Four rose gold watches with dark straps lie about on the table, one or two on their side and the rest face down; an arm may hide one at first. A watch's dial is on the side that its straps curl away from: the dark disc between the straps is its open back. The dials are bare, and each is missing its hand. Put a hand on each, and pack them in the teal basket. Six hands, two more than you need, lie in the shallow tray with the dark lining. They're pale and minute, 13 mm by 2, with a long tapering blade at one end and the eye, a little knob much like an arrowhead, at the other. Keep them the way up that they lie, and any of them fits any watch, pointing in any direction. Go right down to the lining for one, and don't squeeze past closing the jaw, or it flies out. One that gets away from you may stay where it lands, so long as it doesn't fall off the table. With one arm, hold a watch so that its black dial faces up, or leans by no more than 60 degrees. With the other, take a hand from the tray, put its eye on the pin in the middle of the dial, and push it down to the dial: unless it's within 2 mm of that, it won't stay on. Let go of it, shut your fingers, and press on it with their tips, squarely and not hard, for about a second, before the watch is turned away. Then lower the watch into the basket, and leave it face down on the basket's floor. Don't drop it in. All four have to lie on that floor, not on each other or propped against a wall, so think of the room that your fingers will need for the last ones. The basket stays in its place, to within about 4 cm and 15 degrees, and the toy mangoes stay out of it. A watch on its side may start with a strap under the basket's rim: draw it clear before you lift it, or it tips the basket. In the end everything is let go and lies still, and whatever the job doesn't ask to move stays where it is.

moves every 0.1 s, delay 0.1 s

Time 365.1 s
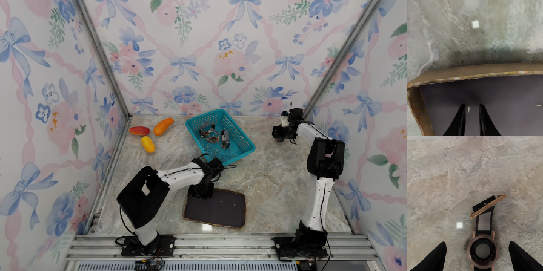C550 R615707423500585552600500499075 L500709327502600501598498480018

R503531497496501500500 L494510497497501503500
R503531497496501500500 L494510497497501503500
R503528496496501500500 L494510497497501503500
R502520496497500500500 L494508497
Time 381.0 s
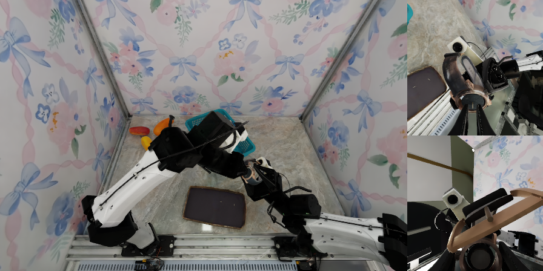C550 R533619314428440536436577499050 L530618311575566507557441443011

L501501500500500500495
L503504500500500500495
L504505500500500500495
L505505500500500500495
L505503500
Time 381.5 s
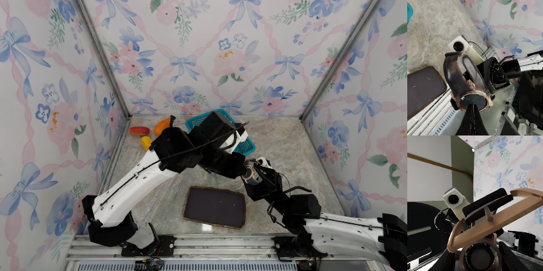C550 R533619314428440536436577499051 L530620312574566506557441443000

L505501500
L504501500
L504501500
L503500500501499499505
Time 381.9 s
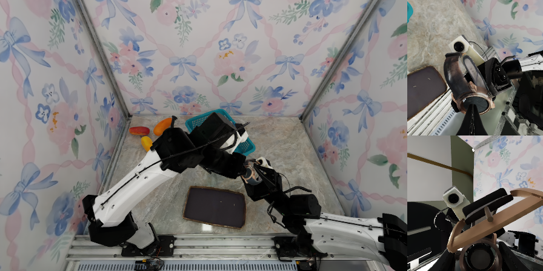C550 R533619314428440536436577499051 L531620312575566506557441443000

L503500500
L502500500
hold
hold
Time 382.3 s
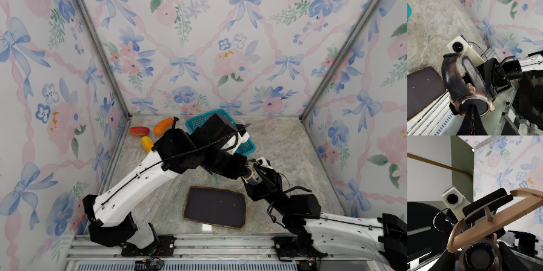C550 R533619314428440536436577499051 L531620312575566507557441443000

hold
hold
hold
hold
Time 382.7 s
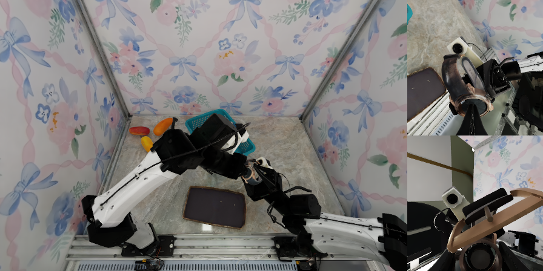C550 R533619314428440536436577499051 L532620312575565508557441443000

L501501499
L502501499
L502501499
L502501500
L502502501
L503502501
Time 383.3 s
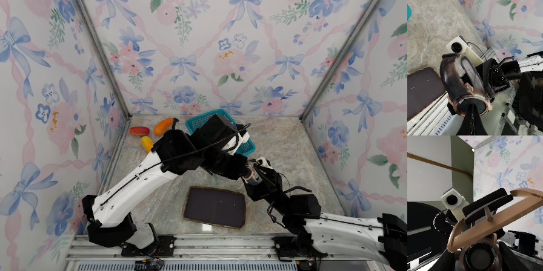C550 R533619314428440536436577499051 L532620311575565507557441443000

L504503501
L504503501
L505504501
L505505501
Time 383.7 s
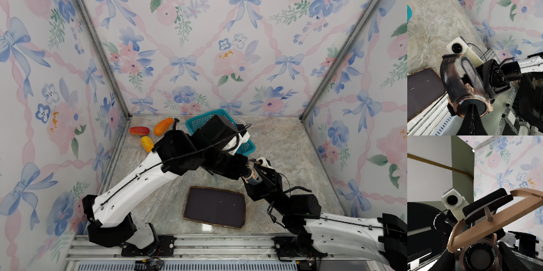C550 R534619315429440537435576499051 L532620312575565508557441443000

L504504501
L504505501
L504505500
L504505501
L504505501
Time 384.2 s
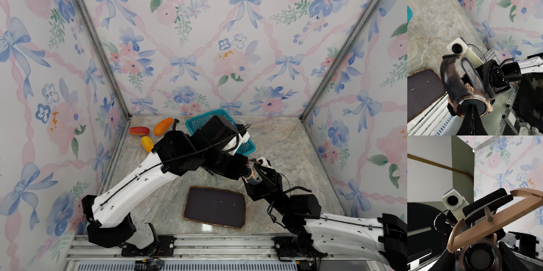C550 R534619315429440537435576499051 L532620312576565509557441443000

L504505500
L504505501
L504504501
L504504500
L504504500
L504504500
L503504500
R499504502502500496500 L496497500
R497507505503501493500 L488490500
R492514510506502486500 L485487499
R487521516507503479500 L482485497
R483527522507504474500 L479484496
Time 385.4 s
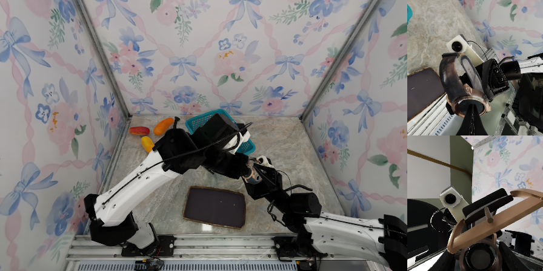C550 R533620316425443534441581505051 L532619312575566508557441443000

R481531524506504471500 L479485496
R481535524506503470500 L481486496
R482538526505503469500 L482487496
R483540528505503469500 L483487496
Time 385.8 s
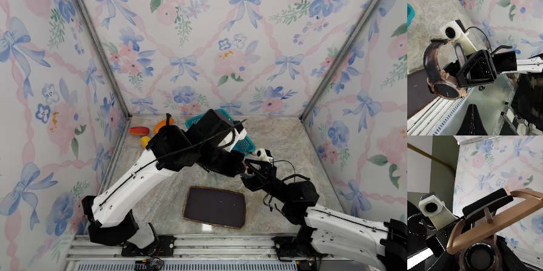C550 R529625323415460533462591515051 L529616311575566507557441443000

R484542529504503468500 L483488497
R485542530504502468500 L484489497
R487541531505502468500 L484490497
R489541532505502469500 L485490497
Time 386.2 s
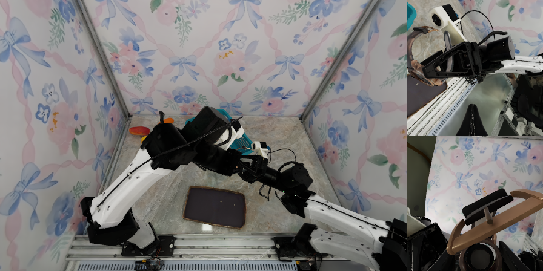C550 R524632331407482531489597523051 L527614311575566507557441443000

R490542532506502469500 L485490497
R492542532506501469500 L485490497
R494540532507501469500 L485490497
R497539531508500469500 L486490496
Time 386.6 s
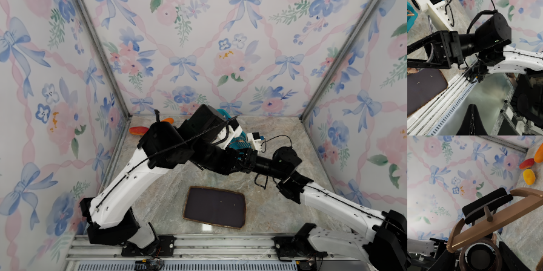C550 R521639341405504531514594531051 L525613311575566507557441443000

R499539530508500469500 L487490496
R502540530508500469500 L487491496
R504541530507500469500 L488492497
R508541529507500469500 L488492497
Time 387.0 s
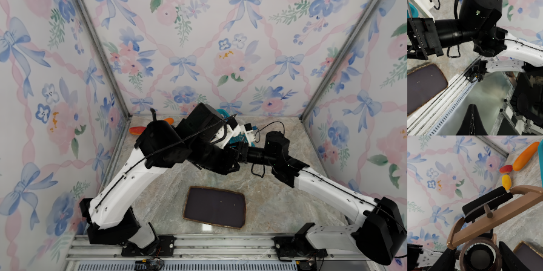C550 R518644350408524531536583542051 L524612311575566507557441443000

R510541529507500468500 L489492497
R513541529507500468500 L489492497
R515541529506500467500 L489493498
R517543529505499467500 L490493498
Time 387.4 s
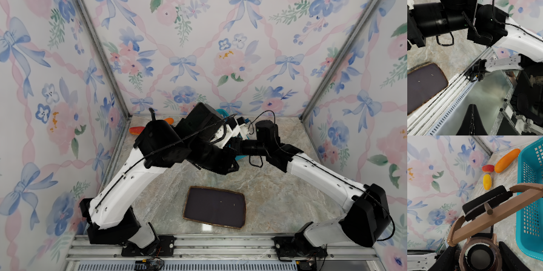C550 R518650359416543532554567551051 L524612311575566507557441443000

R518544528505499467500 L490493498
R518546528504498466500 L491493497
R518548529504498466500 L492494497
R516549531503498467500 L494496497
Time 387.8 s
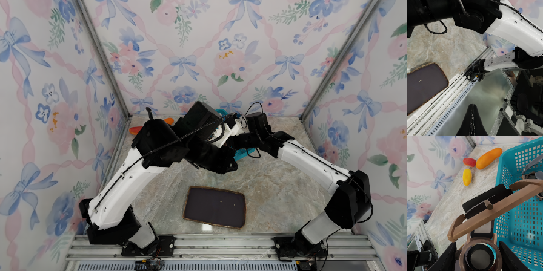C550 R519658369429561534567546558051 L522611311575566507557441443000

R515551531502498468500 L496497498
R514544522501499473500 L497497498
R513545520500499475500 L497496498
R512546521500499476500 L498497499
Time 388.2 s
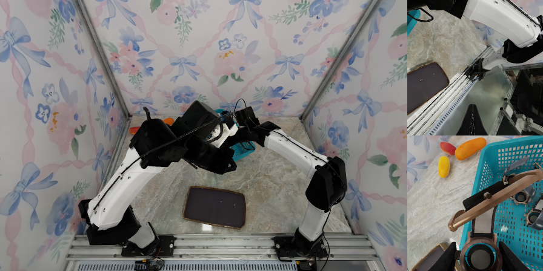C550 R520668379443574536574527562051 L522611310575566507557441443000

R507547525501499477500 L499498499
R505553523500499478500 L499499500
R506557519500499479500
R506556518500499480500 L499499501
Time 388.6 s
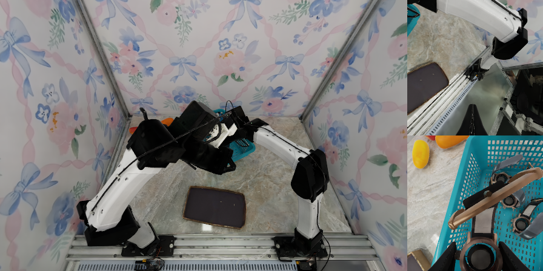C550 R518679388454581537575513565051 L521610310575565507557441443000

R507543512500500484500
R507543510500501487500
R508545506500501490500 L500501500
R506551508500501491500 L499501500
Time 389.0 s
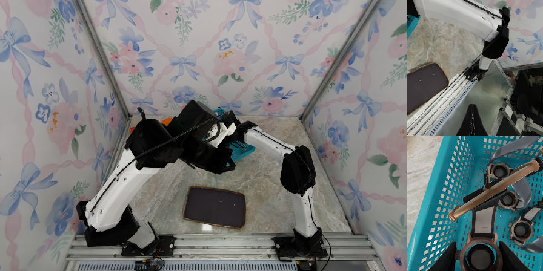C550 R517689391461584537574505567051 L521610310576565508557441443000

R507549505499502492500
R509552501497502492500
R510548498497502493500 L500500501
R509540498498502494500
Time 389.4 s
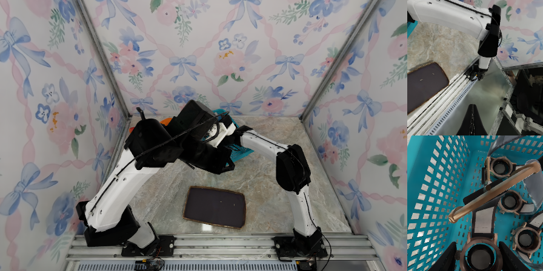C550 R517699393463585538574503567051 L520610310575565507557441443000

R509538497498502494500 L500500501
R509537497498502494500
R510533496497502494500 L501502501
R511533495497502494500 L501502501
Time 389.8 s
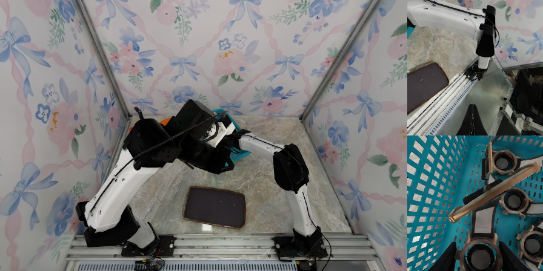C550 R516704393463585539575502567051 L520609310576565508557441442000

R511533495497502494500 L501501501
R511531494497502494500
R511531494496502494500
R512531494496502494500
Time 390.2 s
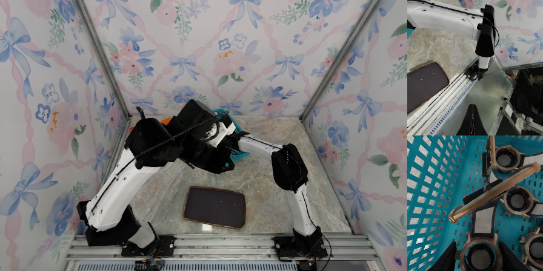C550 R516706394463584539575502567051 L520610310575565507557441443000

R512531494496502494500
R512532493496502494500
R512532493496502494500
R513531493496502494500
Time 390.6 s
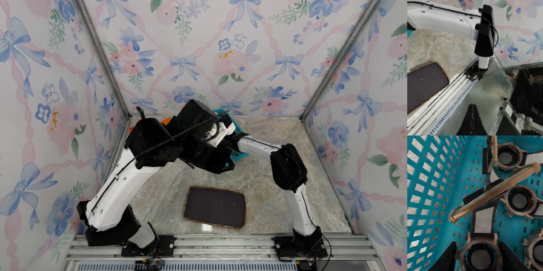C550 R516708394463584539575502567051 L520609310575565507557441443000

R512528493496502494500
R512526493496502494500
R512525493496502494500
R512525493495502493500
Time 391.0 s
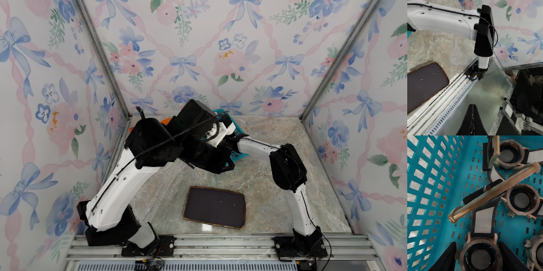C550 R516709394462584540575502567051 L520609310575565507557441443000

R513525492495502493500
R512523492495501494500
R510516493496501495500
R506507496498501497500
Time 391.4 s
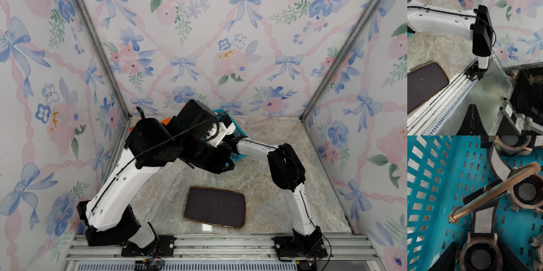C550 R518714393466586538575501566051 L520609310575565507557441443000

R506506496498501497500
R506506497498501497500
R506506497498501497500
R506506496498500498500
R505506496498500498500
R504506496498500498500
R503506495498500498500
R504503495498500498517 L500500500500500500540
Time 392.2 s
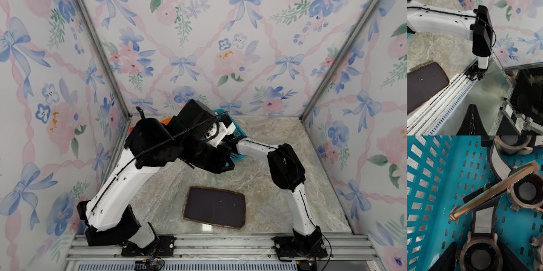C550 R518714393466586539575500566051 L520609310575565507557441443000

R504501495498500498517 L500500500500500500540
R502501495497500499511 L500500500500500500540
R499500494497499500500 L500500500500500500540
R499500494 L500500500500500500540
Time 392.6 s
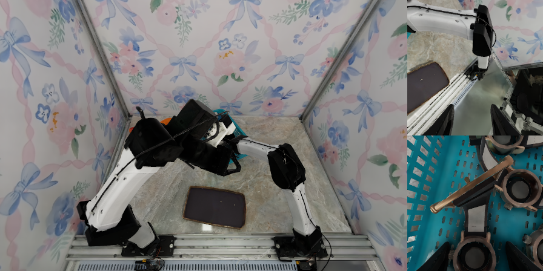C550 R519714394468586540576498565066 L520609310575565507557441443066

R499500494 L500500500500500500526
R501490492 L500500500500500500511
R503480490
R505466487
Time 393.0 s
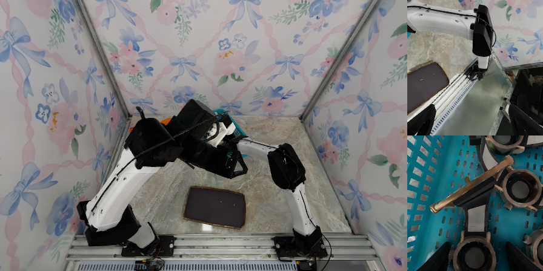C550 R519714393469587539576499565066 L520609310575565507557441443092

R506451487
R503440491501499503500
R500427497505499505500
R497419501508499507500
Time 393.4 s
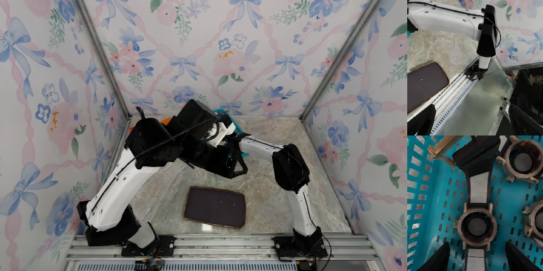C550 R525709386475592530576500565066 L520609310575565507557441443092

R494430507509499508500
R493430507509499509500
R495429507509499508500
R496423505509499508500
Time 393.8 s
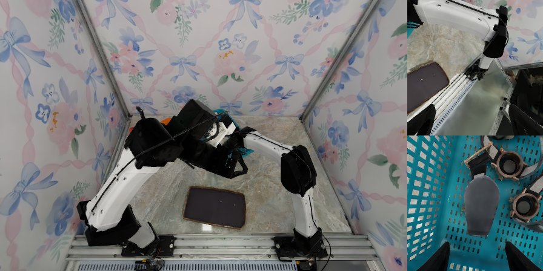C550 R526699383475592529576500565066 L520609310575565507557441443092

R494429507510499509500
R494428506510499509500
R494441506509499509500
R493441508509500509500
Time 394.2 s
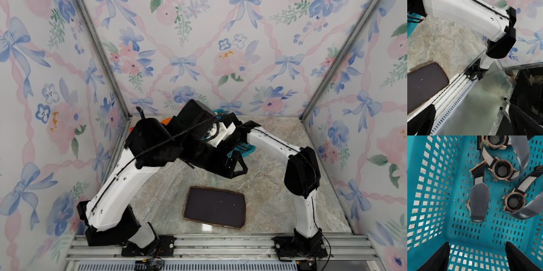C550 R527688382475592529575499566066 L520609310575565507557441443092

R492441508509500509500
R491438510510500509500
R490440511510500510500
R491447509509500509500
